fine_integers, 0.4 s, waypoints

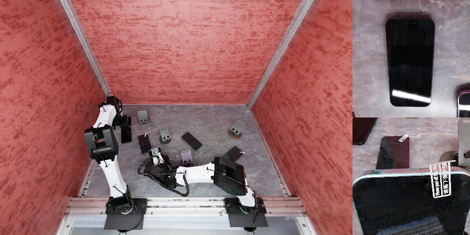R 227 164 94, 80 31 -51, 36 -93 0, 71. L 437 406 111, 19 4 -98, 23 -97 0, 94. Camera -118 59 877, 64 -1 -77, 0 -100 1
22685,16363,9398,-25387,-4787,-14421,7129,43734,40599,11096,-30853,-3593,-2969,9433

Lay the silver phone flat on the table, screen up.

22813,14693,14983,-25750,-4715,-14090,5786,43738,40602,11111,-30847,-3595,-2993,9540
